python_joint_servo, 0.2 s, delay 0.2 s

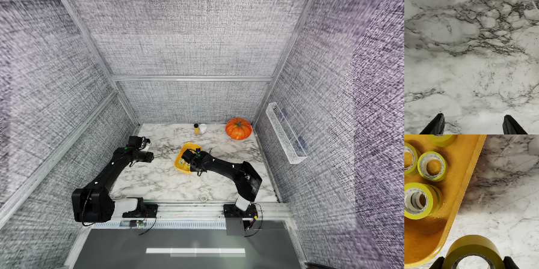R joints 55 96 72 -53 16 51, 242 -50 101, 35 0 -94, 2 -100 1, 48. L joints 0 74 57 -50 4 7, 296 294 138, 40 -6 -91, -14 -99 0, 56. Camera -123 -70 878, 65 0 -76, 0 -100 0
right.servo_j([0.952, 1.684, 1.257, -0.924, 0.284, 0.889])
right.gripper.move(0.048)
left.servo_j([-0.003, 1.286, 0.996, -0.866, 0.063, 0.126])
left.gripper.move(0.056)

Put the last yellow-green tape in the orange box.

right.servo_j([0.826, 1.950, 1.606, -0.931, 0.172, 0.491])
right.gripper.move(0.034)
